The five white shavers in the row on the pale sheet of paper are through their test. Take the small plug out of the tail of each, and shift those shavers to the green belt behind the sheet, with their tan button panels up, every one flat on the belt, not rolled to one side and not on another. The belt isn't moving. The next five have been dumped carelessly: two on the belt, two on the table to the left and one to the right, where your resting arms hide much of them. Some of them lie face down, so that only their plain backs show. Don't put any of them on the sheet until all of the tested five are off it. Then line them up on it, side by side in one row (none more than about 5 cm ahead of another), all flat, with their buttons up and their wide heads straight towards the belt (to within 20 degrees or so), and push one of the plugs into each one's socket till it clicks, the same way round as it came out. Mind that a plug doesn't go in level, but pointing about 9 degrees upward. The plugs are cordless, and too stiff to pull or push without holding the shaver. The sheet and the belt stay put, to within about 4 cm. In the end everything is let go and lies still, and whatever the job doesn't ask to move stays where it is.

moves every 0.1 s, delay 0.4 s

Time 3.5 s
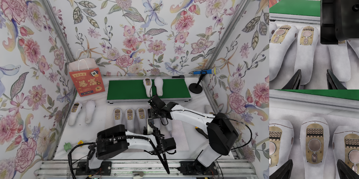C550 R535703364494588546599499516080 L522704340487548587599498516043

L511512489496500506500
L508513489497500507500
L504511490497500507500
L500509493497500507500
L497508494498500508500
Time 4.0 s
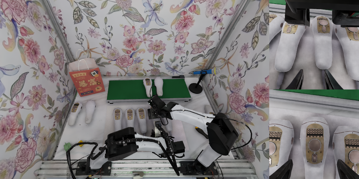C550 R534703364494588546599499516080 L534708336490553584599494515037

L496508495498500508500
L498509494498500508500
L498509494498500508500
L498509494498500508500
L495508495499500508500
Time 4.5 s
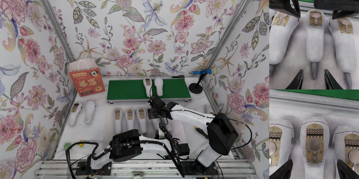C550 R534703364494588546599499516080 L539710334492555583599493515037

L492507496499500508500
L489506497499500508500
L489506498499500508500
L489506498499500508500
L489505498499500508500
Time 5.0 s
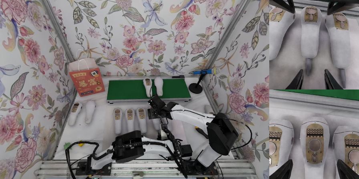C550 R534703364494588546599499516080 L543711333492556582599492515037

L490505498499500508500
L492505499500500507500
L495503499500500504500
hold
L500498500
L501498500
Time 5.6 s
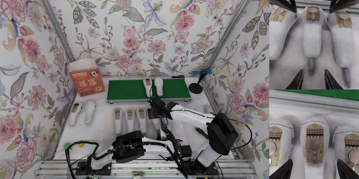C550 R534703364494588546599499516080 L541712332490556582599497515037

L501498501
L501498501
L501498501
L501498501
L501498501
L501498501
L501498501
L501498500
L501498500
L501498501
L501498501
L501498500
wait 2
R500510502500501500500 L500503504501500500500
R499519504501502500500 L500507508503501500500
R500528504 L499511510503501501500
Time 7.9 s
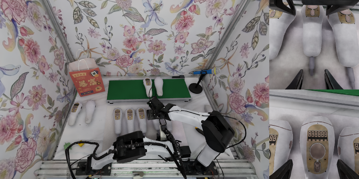C550 R533709365493588547599499516080 L541715333490556582599497514037

R506517497 L493514507502500505500
R506518496 L493514507502500505500
R506517496498502498500 L493515506502500505500
R506514495498502498493 L493514505502500505500
R506511495499502498493 L492513505502500505500
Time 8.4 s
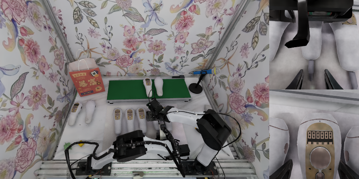C550 R532714366492587548599500516080 L541716335491555583599496513037

R506508495499502499491 L492512505502500505500
R507508495499502499494 L492512505502500506500
R507508495499502499462 L492510505502499505500
R506508495498501499465 L493509504501499505500
R505507495498501499471 L495506502501500503500
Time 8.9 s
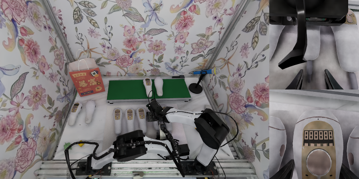C550 R533716366493587548599500516073 L541717335492555583599495513037

R505507495498501499471 L497502501
R504506495498501499471
R504505495 L501499500
R505505495 L501499499
R505505495
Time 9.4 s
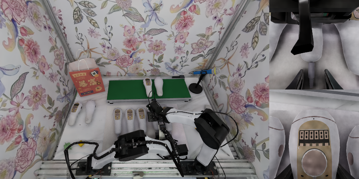C550 R533716366493587549599499516063 L539720336489553584599499513037

R505505495
R504505495
R504505495
R504505495
R505505495
R505505495
R504505495
R504505495
R504505495
R505505495
R504505495
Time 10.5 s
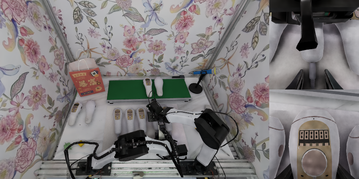C550 R533717366493587549599500515063 L539720337489553584599500513037

R504505495
R504505495
R505505495
R505505495
R505505495
R504505495
R504505495
R504505495
R504505495
R504505495
R505505495 L500500501
R505505495 L499501502
R504505495 L499501501499500500463
R504505495 L499501501499500500463
R504505495 L500501501499500501485
R504505495 L501501501499500500492
R504505495 L501501501499500500492
R504505495 L501501501500500500492
R504505495 L501501501
R504505495 L501501501
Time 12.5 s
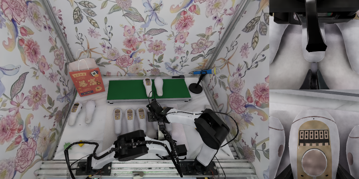C550 R533717366493587549599500515063 L538720337489553584599500513009

R504505495 L501501501
R504505495
R502501501500501500490 L503501495499500500492
R500498508502502501490 L504501489
R498494514505502502490 L505501484498500499492
R496491520507503503490 L506501480
R494488525509503504490 L507502476499501499492
R493485531511504505490 L507502473
R492483532511504505490 L506502476
R492481530511503505490 L500504485501500502492
R493468531506502502490 L495507493501499503492
R494458531502500500490 L494508497501499504492
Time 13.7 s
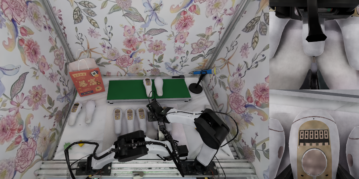C550 R533716368492586550599500515063 L540719333490556582599498514009

R494454529501500500490 L495508498501499504492
R496455522500498499490 L493506497499501504492
R499466512497497497490 L492505496498503504492
R501472508496496496490 L491504496497504504492
R501474509497496497490 L492499496497505502492
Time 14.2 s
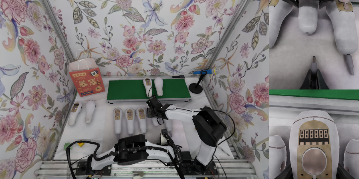C550 R532712375493585552599501511063 L542718327493557582599496511009

R501475509498496498490 L495496496497504501492
R500476510499497498490 L496495497498504500492
R498479509501497499490 L498496498
R497482509502497500490 L495495498498504500492
R498484508503498500490 L494494497497505500492
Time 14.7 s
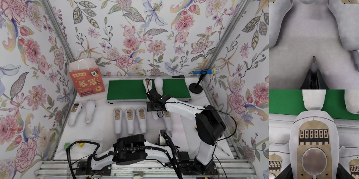C550 R532703378494588547599500512063 L540720326494560580600499508009

R497483509503498501490 L493492497495507500492
R496482511504498501490 L496491498496506500492
R496482512505498501490 L498494499497504500492
R496484511505498502490 L499498500
R498490507503499501490 L498501500
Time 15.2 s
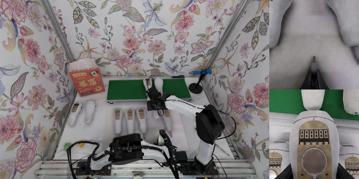C550 R532702378496590544599498513063 L539720325497563578600500504009

R499494504 L497500501
R498495503 L497499501
R499496502 L497499502
R500498501 L496499502
L497499502
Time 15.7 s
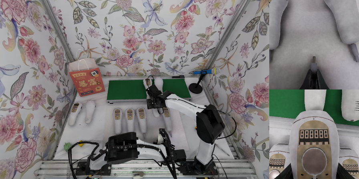C550 R532699380495589546599498515063 L538718324502567574600500498009

L499497501
L501496501
L501496501
L501497501
L500498501
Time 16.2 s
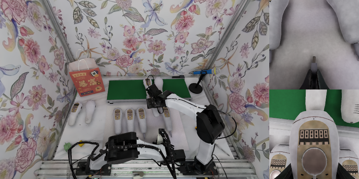C550 R531698380494589546599499515063 L537718324501567574600501498009

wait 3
R504495505 L500500501
R508491509 L500502500
R515483518501501500490 L500504500499500500492
R521478523501501500490 L500506500
R520482519 L500507500
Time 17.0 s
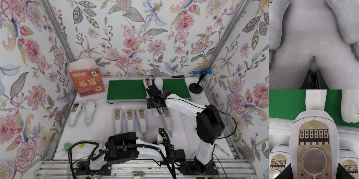C550 R531698380494589546599499515063 L537718325501567574600501498009

R523490519497500498490 L499508500497500500492
R524497518495499498490 L499509500497500500492
R523501519494499498490 L498510499497500501492
R525508521494499498490 L499510498497500501492
R525514522494499498490 L499509497497501501492
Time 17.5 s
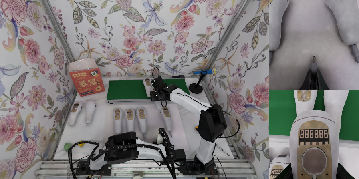C550 R538688390494585552600500510063 L538717325502566575600499498009

R523518522495499498490 L499509497497501501492
R524521524495499499490 L498509497497501501492
R523521526496499499490 L499509497497501502492
R523519528497498500490 L499508497497501502492
R523518530498498500490 L500507498497500501514
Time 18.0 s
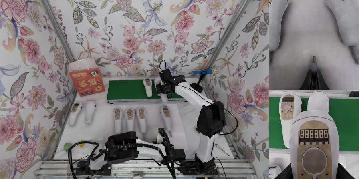C550 R550685402497585552600500506063 L538718325502566575600499499009

R522518531498498501490 L500506498497500501506
R521517531499499501490 L500505499
R519521532 L499505500
R518524531498498501490 L499504500
R513524527498498501490 L499503500
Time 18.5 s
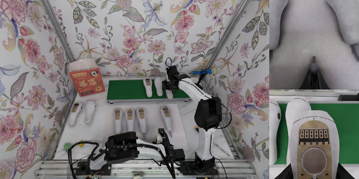C550 R562690413500586551600498502063 L538719325502568574600499498014

R507530524498498502490 L500503500500500501513
R503534521497497502490 L500502500501500501513
R497534517498497502490 L500502500501500501508
R495532514499497502490
R494524507499497502490
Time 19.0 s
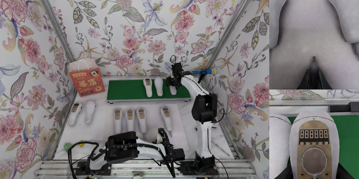C550 R573695427502585552600498499063 L537719325502569573600499498018

R494517505500497502490
R494513504500498502514 L500496500
R495513502499498501512 L500493500
R495514500498498501510 L500488500
R496515497497498501500 L501484500
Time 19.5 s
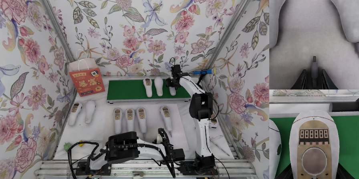C550 R574704431501586550600499500063 L537720325501569573600500498027

R496516496496498501500 L501481500
R496517495496498501500 L501478500
R496510491495498501500 L501477500
R497503488495498500500 L501475500
R498492479495499500500 L502476501501500497500
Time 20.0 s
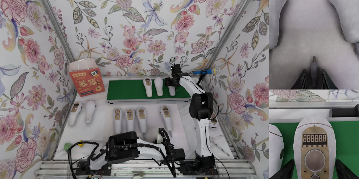C550 R574703433501584554600499500074 L537719325501569573600501498027

R498480470495499500500 L503477501501501496500
R498475467496499500500 L503478501502501496500
R495468461 L509478502504502495500
R493467456 L514478503506503495500
R492475455499499501500 L517478504507504495500
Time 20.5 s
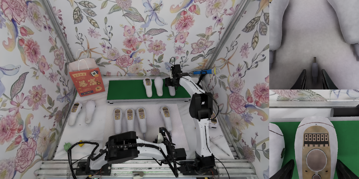C550 R573703432500585552600499501074 L537717325499569572600503498027

R488484457500498501500 L521479506509505496506
R487492458 L524483507511506496506
R487499455500499501500 L526486507512506497500
R485498455501499501500 L523491506511506498500
R486495458503499500500 L519492504510505498500
